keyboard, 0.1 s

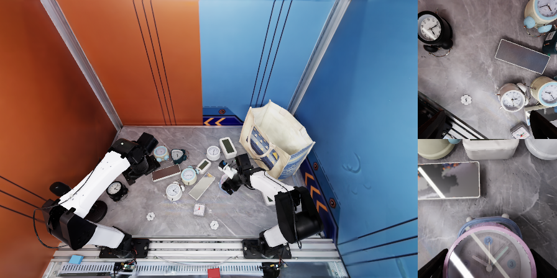R 104 838 417, -38 87 31, 64 1 77, 93. L -289 690 380, -16 97 20, 77 0 64, 94. Camera 901, 0 76 65, 100 0 0

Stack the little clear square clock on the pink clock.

-
